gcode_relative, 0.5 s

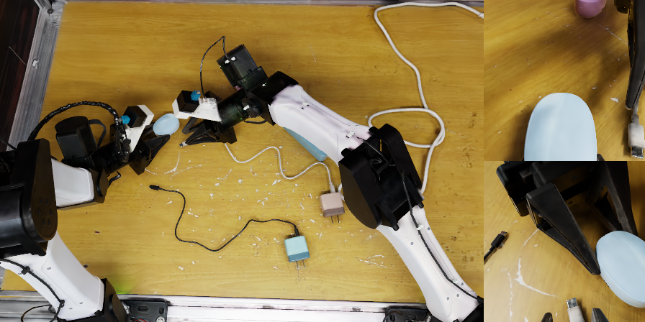R 365 183 39, -29 81 -50, 95 27 -11, 26. L 378 256 17, 64 -64 -42, -70 -71 0, 38. Camera 49 59 793, 33 2 -95, 3 -100 -1

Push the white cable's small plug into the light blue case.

T1 G91 G1 X-0.7 Y5.5 Z-7.2 A-0.2 B-0.2 C-0.2 S26.0
T2 G91 G1 X0.0 Y0.0 Z0.0 A0.0 B0.0 C0.0 S31.2
